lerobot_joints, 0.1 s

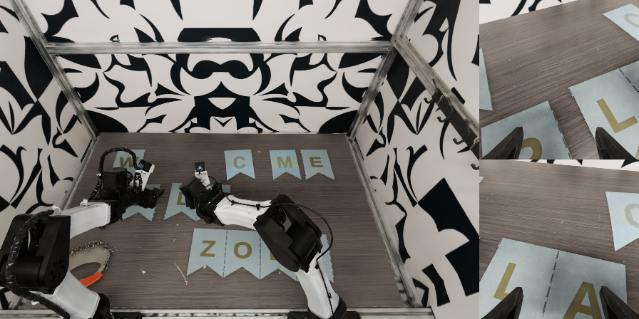R joints 51 121 81 -6 29 28, 407 57 71, 76 17 -63, 20 -98 -2, 77. L joints -1 95 44 12 16 16, 415 239 69, 70 -31 -64, -42 -91 -2, 76. Camera -115 -61 882, 63 -1 -78, 0 -100 1
{"right_j1.pos": 50.7, "right_j2.pos": 121.1, "right_j3.pos": 81.4, "right_j4.pos": -6.1, "right_j5.pos": 28.7, "right_j6.pos": 27.6, "right_grip.pos": 82, "left_j1.pos": -1.0, "left_j2.pos": 94.8, "left_j3.pos": 43.6, "left_j4.pos": 11.6, "left_j5.pos": 15.9, "left_j6.pos": 15.5, "left_grip.pos": 81}

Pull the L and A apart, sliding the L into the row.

{"right_j1.pos": 50.9, "right_j2.pos": 122.4, "right_j3.pos": 78.5, "right_j4.pos": -10.1, "right_j5.pos": 35.7, "right_j6.pos": 37.8, "right_grip.pos": 82, "left_j1.pos": -6.4, "left_j2.pos": 99.0, "left_j3.pos": 49.2, "left_j4.pos": 4.7, "left_j5.pos": 24.4, "left_j6.pos": 24.9, "left_grip.pos": 82}
